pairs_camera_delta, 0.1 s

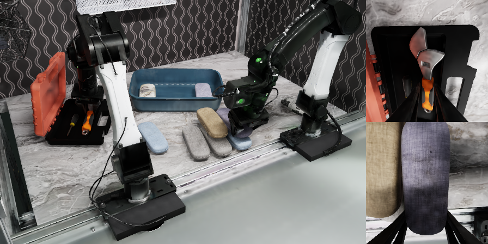R 186 26 1079, -15 64 75, 91 -22 36, 60. L -322 -41 1190, -14 70 70, 99 9 11, 30. Camera 667, 1 -84 -55

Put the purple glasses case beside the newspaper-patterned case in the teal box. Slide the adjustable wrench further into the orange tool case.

R: grip=-41 | L: position x=+1 y=+13 z=+7 rotation rx=-0.6 ry=+1.1 rz=-1.8 grip=-4
